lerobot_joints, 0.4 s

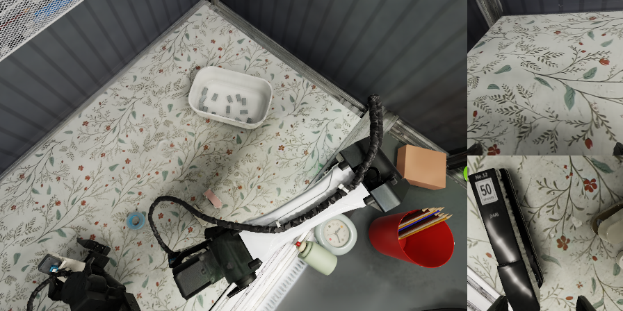R joints 71 106 84 -60 5 19, 135 48 96, 12 10 -99, 78 -62 3, 45. L joints -5 100 26 49 -21 0, 406 327 62, 88 27 -39, 23 -96 -16, 96. Camera 139 -8 760, 18 -21 -96, -76 -65 0
{"right_j1.pos": 71.1, "right_j2.pos": 106.3, "right_j3.pos": 84.3, "right_j4.pos": -59.8, "right_j5.pos": 5.3, "right_j6.pos": 19.1, "right_grip.pos": 47, "left_j1.pos": -5.2, "left_j2.pos": 99.7, "left_j3.pos": 26.1, "left_j4.pos": 48.8, "left_j5.pos": -20.7, "left_j6.pos": 0.2, "left_grip.pos": 100}

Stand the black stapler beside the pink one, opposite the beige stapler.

{"right_j1.pos": 73.0, "right_j2.pos": 103.5, "right_j3.pos": 84.6, "right_j4.pos": -60.9, "right_j5.pos": 1.8, "right_j6.pos": 9.3, "right_grip.pos": 48, "left_j1.pos": -5.2, "left_j2.pos": 99.7, "left_j3.pos": 26.1, "left_j4.pos": 48.8, "left_j5.pos": -20.7, "left_j6.pos": 0.2, "left_grip.pos": 100}
